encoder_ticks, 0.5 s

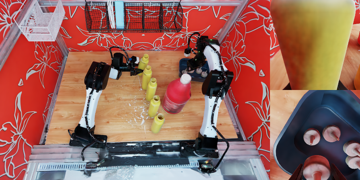R joints 0 142 138 -78 -3 -32, 505 -299 87, 13 6 -99, 52 -86 2, 42. L joints -12 143 85 45 68 21, 494 29 78, 15 -99 -8, -98 -14 -16, 49. Camera -165 44 871, 51 3 -86, 8 -100 1
2044,3665,3622,1160,2013,1688,42,1907,3674,3016,2554,2817,2289,49

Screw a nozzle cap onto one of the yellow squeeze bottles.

2106,3559,3596,1142,2000,1556,38,1853,3656,3077,2406,2738,2509,46
